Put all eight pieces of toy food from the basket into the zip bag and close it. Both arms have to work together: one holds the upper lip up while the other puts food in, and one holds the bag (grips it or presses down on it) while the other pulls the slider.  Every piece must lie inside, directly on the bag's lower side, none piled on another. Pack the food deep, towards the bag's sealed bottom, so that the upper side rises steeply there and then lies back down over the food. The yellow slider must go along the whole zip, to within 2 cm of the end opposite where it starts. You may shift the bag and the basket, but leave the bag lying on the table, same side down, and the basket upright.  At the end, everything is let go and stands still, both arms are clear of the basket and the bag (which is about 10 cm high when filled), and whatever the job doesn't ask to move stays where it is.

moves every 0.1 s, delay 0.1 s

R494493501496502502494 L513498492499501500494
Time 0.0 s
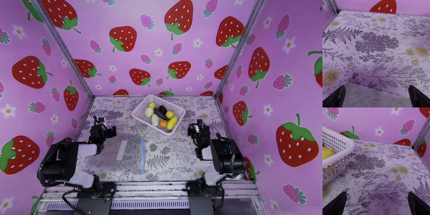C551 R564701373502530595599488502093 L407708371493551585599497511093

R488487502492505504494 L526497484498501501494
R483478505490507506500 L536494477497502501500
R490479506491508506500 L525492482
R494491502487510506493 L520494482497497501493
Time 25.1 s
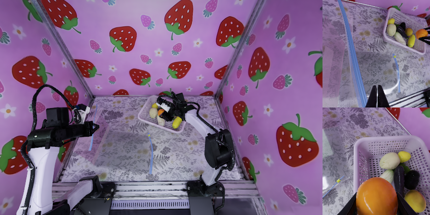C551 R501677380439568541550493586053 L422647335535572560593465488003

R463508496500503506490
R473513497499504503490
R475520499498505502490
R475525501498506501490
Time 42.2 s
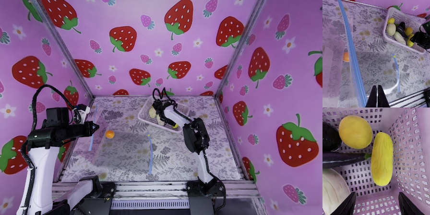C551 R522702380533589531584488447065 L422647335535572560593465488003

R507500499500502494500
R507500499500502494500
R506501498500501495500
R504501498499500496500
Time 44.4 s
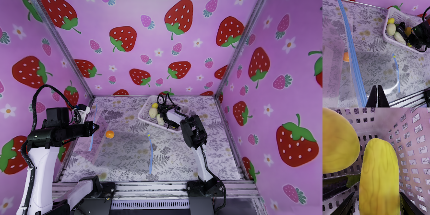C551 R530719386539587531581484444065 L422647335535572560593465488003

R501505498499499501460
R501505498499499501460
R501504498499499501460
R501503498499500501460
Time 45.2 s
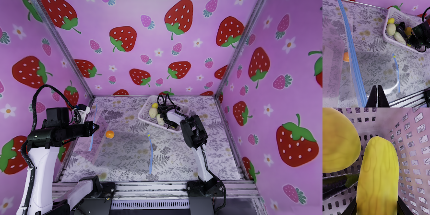C551 R530719386539587531582483445046 L422647335535572560593465488003

R487431489
R486413491502501502490
R488427494503501503490
R491427490502502502490
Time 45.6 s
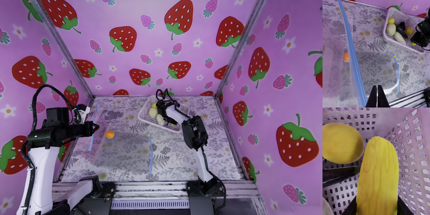C551 R527703386538587531582483446046 L422647335535572560593465488003

R497451487
R497465489
R497480490
R497483492
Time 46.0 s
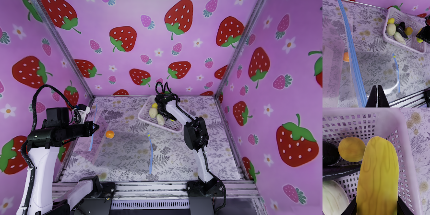C551 R527695384538588529582482445046 L422647335535572560593465488003

R495483496503501501490
R494483497503501502490
R495483499504500502490
R497485501504500502490
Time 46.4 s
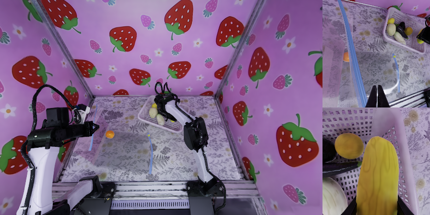C551 R526694382539588528582481445046 L422647335535572560593465488003

R500488501503501501490
R500493501
hold
R501502500
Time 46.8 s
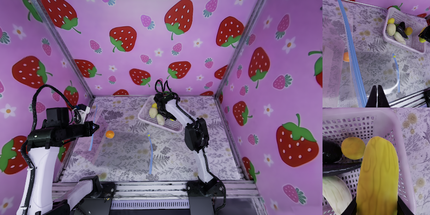C551 R526690383538588530581484444046 L422647335535572560593465488003

R501502500
R501502500
R501502500
R501502500
R501502500
R501502500
R501502500
R501502500
R491497494500492501490
R481493488500484504490
R471487483500478506490
R464481484501474509490
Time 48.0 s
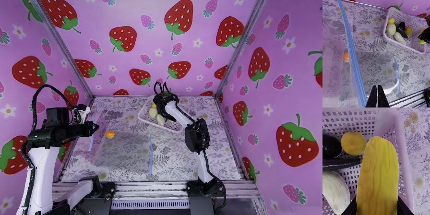C551 R524690380536588531585483450046 L422647335535572560593465488003

R462481486501473511490
R462485485500473510490
R459490483499472510490
R455492481499472510490
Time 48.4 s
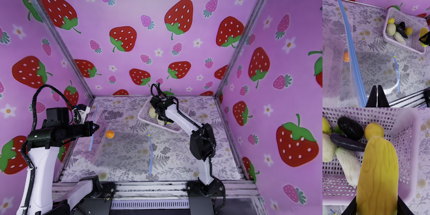C551 R515684374521589540595490472046 L422647335535572560593465488003

R453495478499473510490
R452497477499475510490
R458499481499479510490
R458501481499481509490
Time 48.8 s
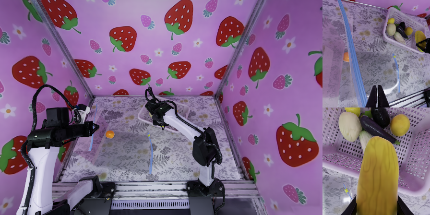C551 R501683365504591542600496499046 L422647335535572560593465488003

R457503480500483509490
R453505477500483509490
R464502484500487509490
R465503486500489509490
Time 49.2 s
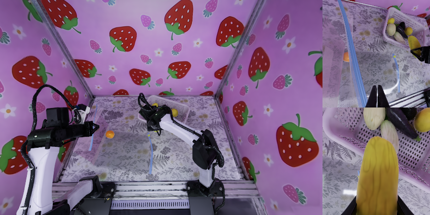C551 R492685358496591541599499513046 L422647335535572560593465488003

R463504485500490509490
R458507480500489508490
R464505483500490508490
R464510483499491507490
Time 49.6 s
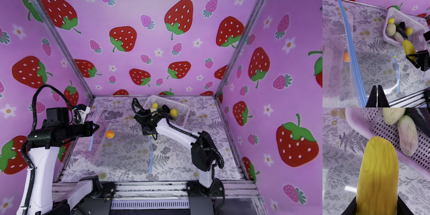C551 R481687351487591540597503524046 L422647335535572560593465488003

R464515483499492507490
R459517480499492507490
R465517484498493505490
R464520484497494505490
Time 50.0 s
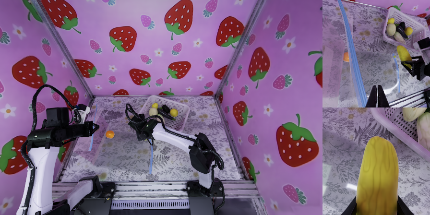C551 R473689344481590540595505532046 L422647335535572560593465488003

R463523484497494505490
R458524480497494506490
R464519483498495505490
R463519482498494506490
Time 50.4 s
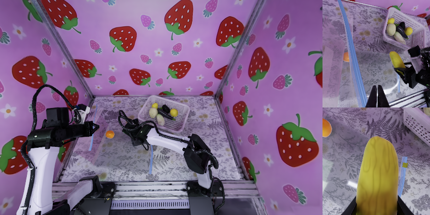C551 R465694338478590538592506538046 L422647335535572560593465488003

R462518483498494506490
R456520480498493506490
R463518485497495505490
R460515484498495507490
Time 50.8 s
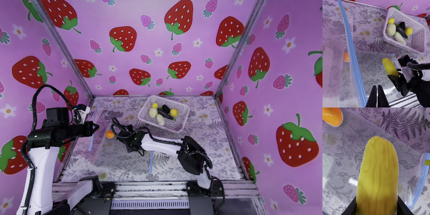C551 R457700332476590536590506544046 L422647335535572560593465488003

R458511484498495508490
R452513481498493509490
R459511484498494507490
R460514482498494507490
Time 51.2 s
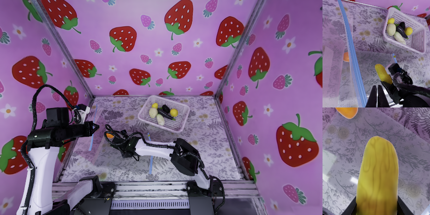C551 R450703327472589535588508548046 L422647335535572560593465488003

R459514482497494507490
R452515479497493508490
R460513482497494507490
R459515485497494507490
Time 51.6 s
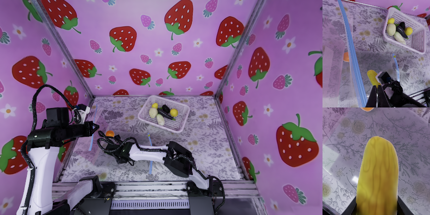C551 R439707320468589533584510554046 L422647335535572560593465488003

R456516490497495506490
R451518492497495507490
R461524493497496505490
R475528494497496504490
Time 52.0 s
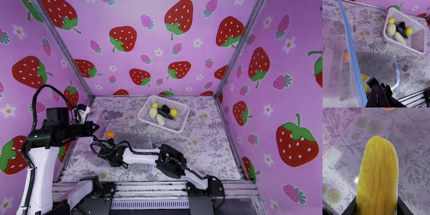C551 R429712318465588532582512556046 L422647335535572560593465488003

R483524497497497504490
R484520499498498505490
R486516499497498504490
R489517499497498503490
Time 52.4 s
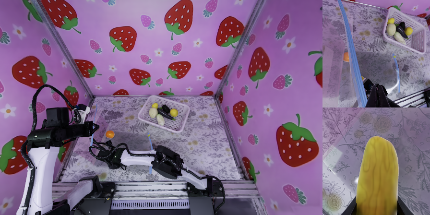C551 R427715318463587532581514557046 L422647335535572560593465488003

R492517498497498502490
R492514498497498502490
R492513498497498502517
R493513498497498502517
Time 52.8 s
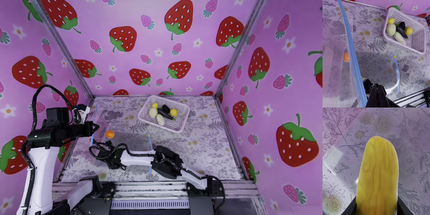C551 R427716318462587531581514557046 L422647335535572560593465488003

R494512498497498501515
R496507498
R498503499
R498499500
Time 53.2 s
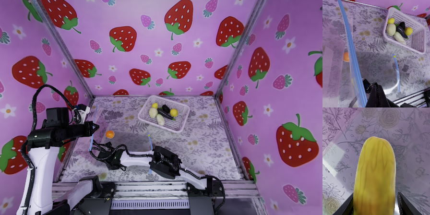C551 R425720317462588528580517558061 L422647335535572560593465488003

R502479498
R506461497
R510444494
R511425494
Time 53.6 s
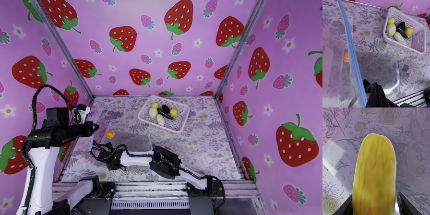C551 R426720316463589527580515558061 L422647335535572560593465488003

R507429496502501504500
R509427493502501504500
R514431490
R515448491
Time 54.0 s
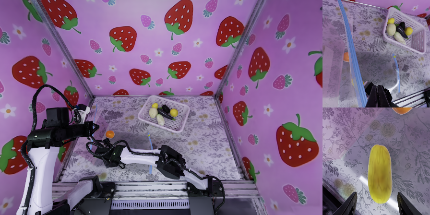C551 R428702315461588527579517558061 L422647335535572560593465488003

R512459495
R510471498
R508477500
R506477501502502502500
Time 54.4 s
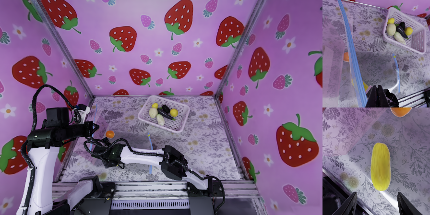C551 R429698313463589527579516559061 L422647335535572560593465488003

R504476501502502502500
R503476501502502503500
R501480501502502503500
R501489501
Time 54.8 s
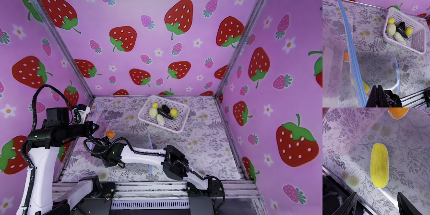C551 R430693313462588528580516558061 L422647335535572560593465488003

hold
R500505500
R500505500
R500505500
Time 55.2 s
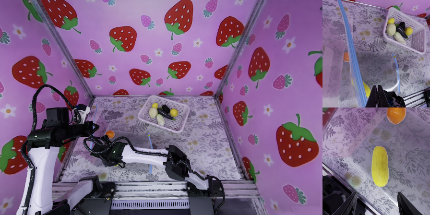C551 R430691314461587529580517557061 L422647335535572560593465488003

R500505500
R500505500
R500505500
R500505500
R500505500
R500505500
R504504509500503500500
R516502534500512501500
R536500568500526503500
R563493605502543506500
R552484587503536508500
R568474594506543511500
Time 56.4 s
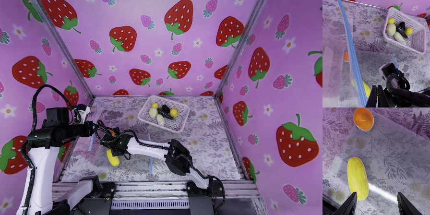C551 R447695338474588539594516529061 L422647335535572560593465488003

R586473596508550514500
R619478603509560515500
R595482580509548511500
R602481570511549512500
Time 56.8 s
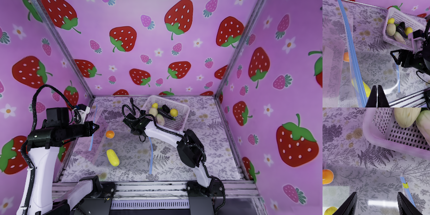C551 R479691368492584554595524478061 L422647335535572560593465488003

R600482553513547512500
R614486543513549512500
R611484538514546510500
R577483524513534507500
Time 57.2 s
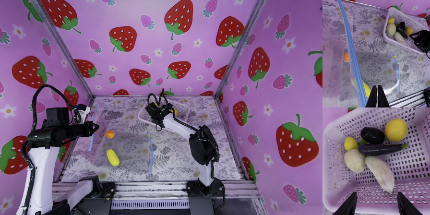C551 R513689382513578561572535440061 L422647335535572560593465488003

R535486511510518505500
R509491504506508503500
R504494501504504501500
R504495500503503500500
